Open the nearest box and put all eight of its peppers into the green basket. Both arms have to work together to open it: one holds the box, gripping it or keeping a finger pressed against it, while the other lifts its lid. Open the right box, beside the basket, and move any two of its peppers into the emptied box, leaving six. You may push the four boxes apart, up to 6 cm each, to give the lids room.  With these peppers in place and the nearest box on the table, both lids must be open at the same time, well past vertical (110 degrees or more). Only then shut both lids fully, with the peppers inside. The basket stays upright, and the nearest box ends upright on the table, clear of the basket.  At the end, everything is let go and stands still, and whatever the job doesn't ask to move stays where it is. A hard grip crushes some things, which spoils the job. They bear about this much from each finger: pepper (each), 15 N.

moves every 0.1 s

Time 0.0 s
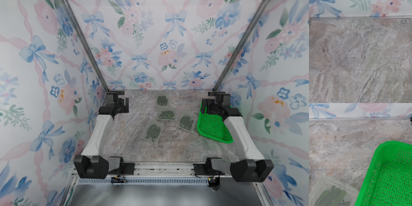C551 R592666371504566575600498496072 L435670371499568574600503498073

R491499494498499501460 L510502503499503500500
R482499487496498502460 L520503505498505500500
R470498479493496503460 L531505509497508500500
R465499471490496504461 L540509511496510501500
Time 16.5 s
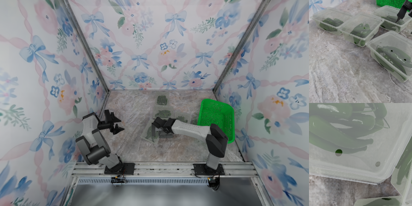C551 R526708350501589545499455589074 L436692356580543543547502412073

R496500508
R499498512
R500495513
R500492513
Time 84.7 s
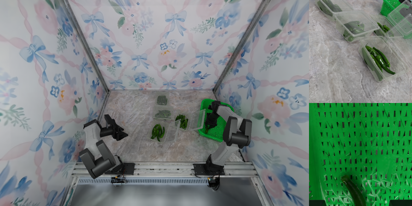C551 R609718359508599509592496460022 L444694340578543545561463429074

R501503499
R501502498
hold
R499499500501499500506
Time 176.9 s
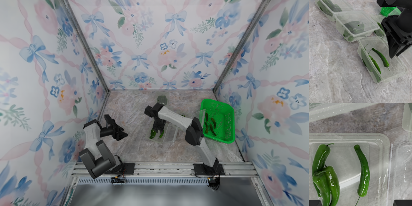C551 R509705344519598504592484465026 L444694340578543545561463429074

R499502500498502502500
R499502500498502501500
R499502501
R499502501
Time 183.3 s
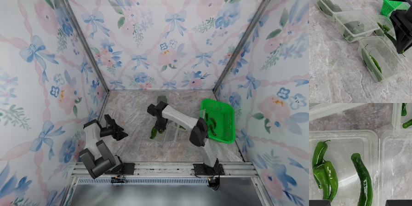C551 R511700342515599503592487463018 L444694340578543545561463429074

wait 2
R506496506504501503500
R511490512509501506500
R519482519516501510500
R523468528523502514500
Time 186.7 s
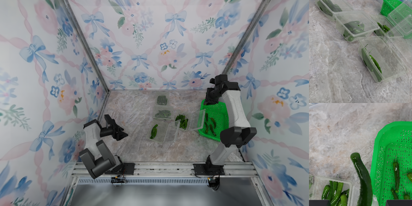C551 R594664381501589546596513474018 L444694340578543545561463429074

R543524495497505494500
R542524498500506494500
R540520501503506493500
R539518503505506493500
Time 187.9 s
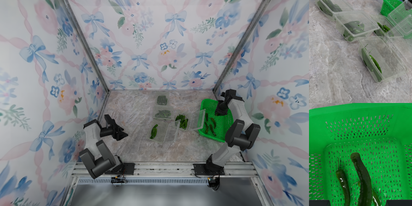C551 R626695377519591537588502452018 L444694340578543545561463429074

R536523504505507492500
R534525504505506493500
R531528504503503495500
R528530503502501496500
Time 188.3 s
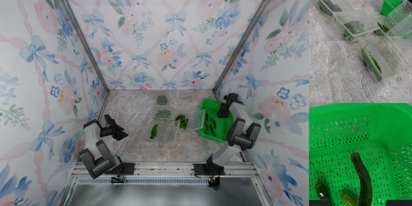C551 R635703377524590537584500446018 L444694340578543545561463429074

R521521503502500496500
R514520503503499496500
R509518503503499497500
R508519503503499497500
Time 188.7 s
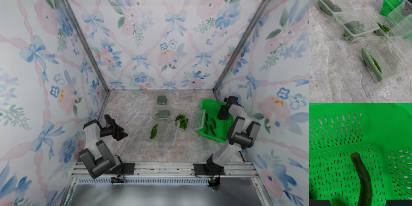C551 R638709377526589538584499446018 L444694340578543545561463429074

R507515502502499498500
R507513501
R507511501
R506511500
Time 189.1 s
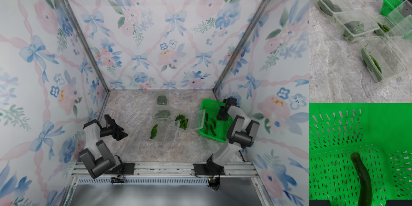C551 R638713377526588539584499446018 L444694340578543545561463429074

R506513499
R505513498
R505513498
R505510498
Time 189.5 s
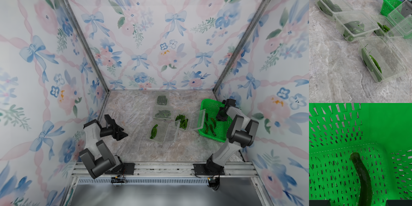C551 R638716377526588539584499446018 L444694340578543545561463429074

R505506498500500498514
R505504498500500498508
R505503498
R504503498500500499495
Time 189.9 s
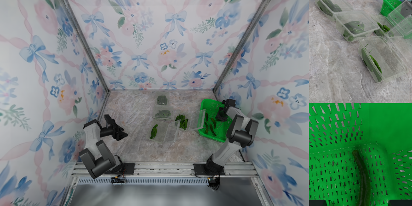C551 R639717378526588539584499446023 L444694340578543545561463429074

R504503498
R504503497
R503503497
R502502498
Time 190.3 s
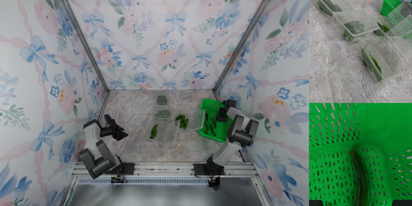C551 R639717377527588539584498446025 L444694340578543545561463429074

R500500500500500499505
R500499501501500499505
hold
hold
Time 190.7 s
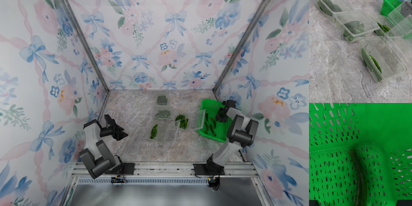C551 R640718377527588539584498446029 L444694340578543545561463429074

R500498500
R500498501
R500498500
R500498500
R500498500
R500497500
R500497500
R500497500
R500497501
R500497501
R500497500
R500498500
R500498500
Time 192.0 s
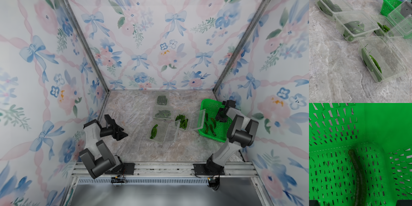C551 R640718377527588539584498446029 L444694340578543545561463429074

R500498500
hold
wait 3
R499489500
R499478500
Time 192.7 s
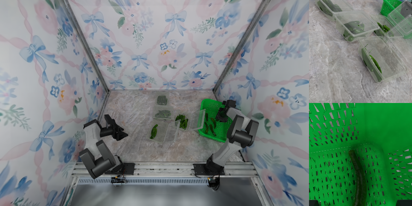C551 R640717377527588539584498446029 L444694340578543545561463429074

R497465499
R496455500
R489453498
R481457493
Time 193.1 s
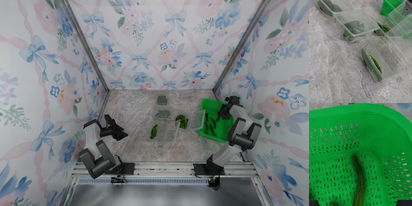C551 R639704377529586542584498446029 L444694340578543545561463429074

R471464489498498503500
R467469487499497504500
R466470486500497504500
R466470487501498504500
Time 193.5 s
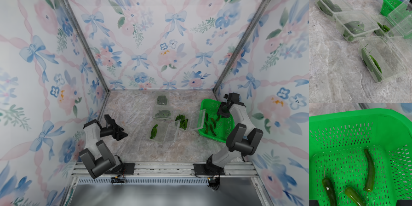C551 R630693374527585544586499449029 L444694340578543545561463429074

R464470488502498504500
R463473488501498505500
R463474488501498505500
R463474487501498504500
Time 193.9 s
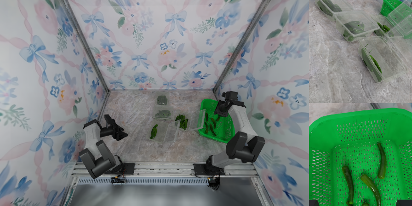C551 R619684371524584549588502453029 L444694340578543545561463429074

R463474488502498504500
R463473487502499504500
R464474487502500503500
R464475486501500503500
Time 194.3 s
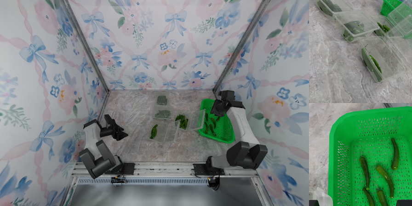C551 R609677369520583553590506456029 L444694340578543545561463429074

R463478485501500503500
R463480484501500503500
R463482483501501504500
R463482483501501504500
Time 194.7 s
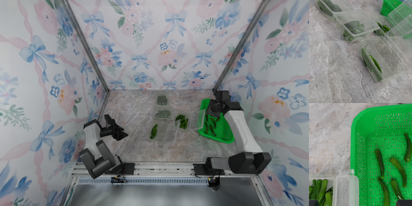C551 R596670364516581556591509460029 L444694340578543545561463429074

R463483484501501505500
R463484484501501505500
R463487483501501506500
R463488482501502506500
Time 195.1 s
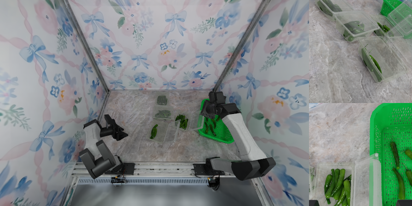C551 R581665359510580560592515465029 L444694340578543545561463429074

R463490482501502506500
R463491483501502505500
R463492483501502505500
R463493484501502505500
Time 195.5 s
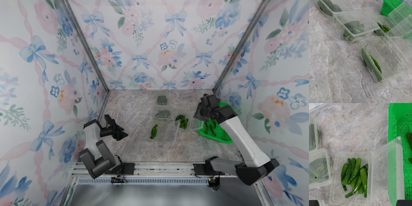C551 R568663353504579562593520468029 L444694340578543545561463429074

R464494484502503505500
R464495484502503506500
R464498484502503506500
R464500485502503506500
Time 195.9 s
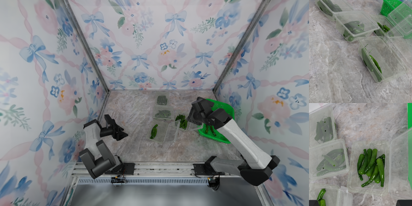C551 R555661348497577564592526472029 L444694340578543545561463429074

R464505485502503505500
R464509486501503504500
R464512487499502500500
R463513490497502497500
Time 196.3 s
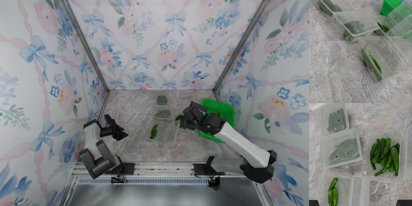C551 R543663341493576565592529476029 L444694340578543545561463429074

R462517491496501493500
R462517490495500492500
R465517488495500492500
R467517487495500492500
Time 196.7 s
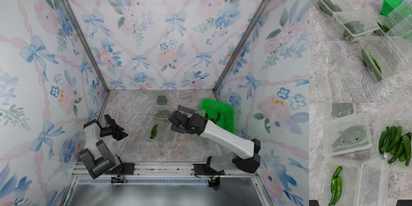C551 R529668337496579561595522478029 L444694340578543545561463429074

R468520487495499491500
R468523487495499491500
R468525487495498490500
R468526486495498491500
